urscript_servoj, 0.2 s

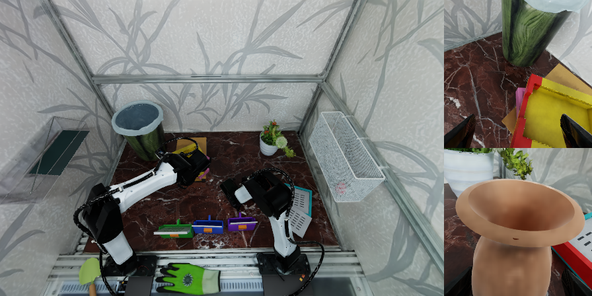R joints 35 119 48 -5 75 70, 349 -257 37, 61 -75 -25, -76 -65 10, 91. L joints -44 101 84 -63 -57 -93, 351 163 214, 65 55 -53, 72 -66 21, 90. Camera -116 -58 893, 64 -1 -77, -1 -100 0
servoj([0.6176, 2.0771, 0.8449, -0.0952, 1.3063, 1.2191]) # right
rq_move(1) # right
servoj([-0.7647, 1.7612, 1.4657, -1.0937, -1.0008, -1.6165]) # left
rq_move(3) # left

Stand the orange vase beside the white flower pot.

servoj([0.6028, 2.0450, 0.8354, 0.0041, 1.2914, 1.1911]) # right
rq_move(114) # right
rq_move(0) # left
